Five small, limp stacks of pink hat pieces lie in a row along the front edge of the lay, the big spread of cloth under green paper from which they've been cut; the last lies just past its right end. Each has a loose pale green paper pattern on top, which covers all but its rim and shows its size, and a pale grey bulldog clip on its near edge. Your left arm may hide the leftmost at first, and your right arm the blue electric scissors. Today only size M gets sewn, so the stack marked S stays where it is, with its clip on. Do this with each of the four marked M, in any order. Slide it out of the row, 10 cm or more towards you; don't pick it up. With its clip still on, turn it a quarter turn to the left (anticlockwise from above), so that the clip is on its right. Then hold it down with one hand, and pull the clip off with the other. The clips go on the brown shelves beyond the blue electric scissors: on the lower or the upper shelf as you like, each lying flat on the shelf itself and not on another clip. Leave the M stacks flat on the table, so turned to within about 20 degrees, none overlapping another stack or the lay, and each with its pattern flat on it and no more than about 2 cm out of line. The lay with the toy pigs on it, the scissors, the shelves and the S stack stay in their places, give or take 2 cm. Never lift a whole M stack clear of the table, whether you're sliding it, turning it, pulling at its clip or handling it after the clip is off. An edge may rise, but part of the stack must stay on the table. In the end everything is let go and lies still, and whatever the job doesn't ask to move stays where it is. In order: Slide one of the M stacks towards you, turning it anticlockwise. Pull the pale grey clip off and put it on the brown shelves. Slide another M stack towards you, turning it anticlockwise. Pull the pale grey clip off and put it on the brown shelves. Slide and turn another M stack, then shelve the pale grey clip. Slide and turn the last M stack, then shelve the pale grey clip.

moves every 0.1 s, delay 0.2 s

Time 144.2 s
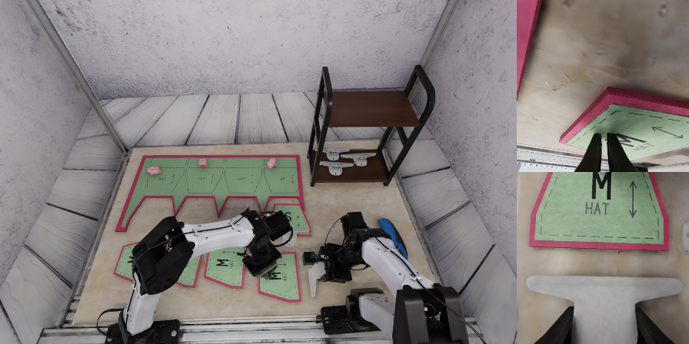C552 R542718321454589500495498600049 L501722318518594471583502556004

R506504494497500497490 L464537496500500517500
R506504494497500497490 L464537496500500518500
R505504494497500497490 L465538496500500518500
R505504494497500497490 L465537496500500517500
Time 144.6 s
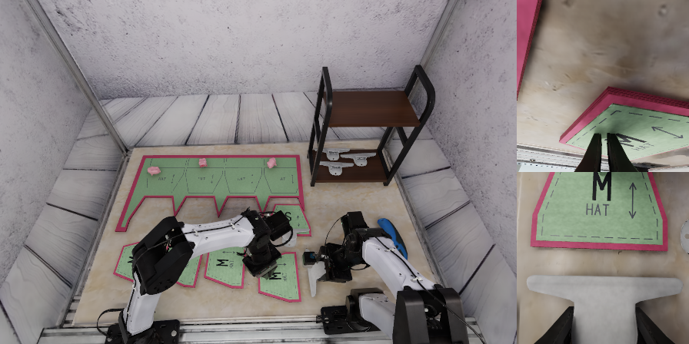C552 R543718321454589499495498600049 L501722318518594471583502556004

R504503496 L465537496500500517500
R502502497 L465537496500500517500
R501502498 L465537496500500518500
L465538496500500518500
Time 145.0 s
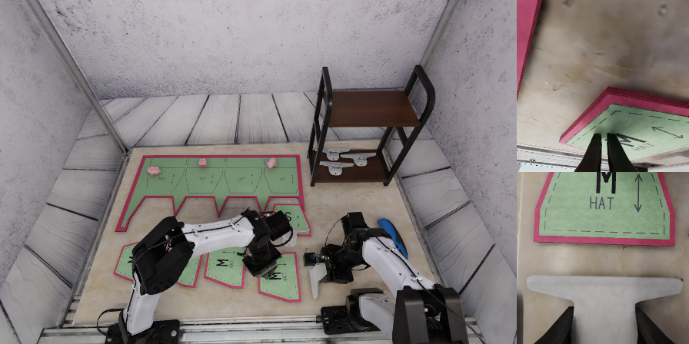C552 R544718320457590498495500600049 L501722318518594471583502556004

L465537496500500517500
L465537496500500517500
R500492499 L469533497500500515500
R500484500 L473528497500500513500
R501465502 L483517498500500508500
